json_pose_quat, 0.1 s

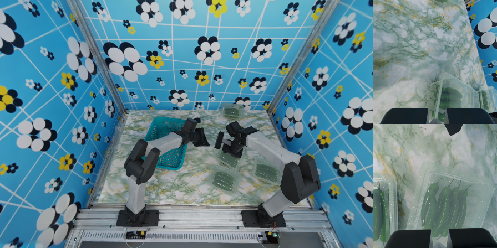R 289 -206 94, 15 14 -98, 94 -34 10, 0. L 360 -60 99, 32 -74 -59, -27 -67 69, 0. Camera -123 60 875, 64 1 -77, 0 -100 -1
{"right": {"position": [0.289, -0.206, 0.094], "rotation": [0.013, -0.812, -0.574, -0.104], "gripper": 0.000}, "left": {"position": [0.360, -0.060, 0.099], "rotation": [0.402, 0.890, -0.060, 0.208], "gripper": 0.000}}

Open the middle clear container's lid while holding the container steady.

{"right": {"position": [0.285, -0.189, 0.108], "rotation": [-0.038, -0.822, -0.548, -0.149]}, "left": {"position": [0.366, -0.077, 0.083], "rotation": [0.406, 0.889, -0.070, 0.199]}}
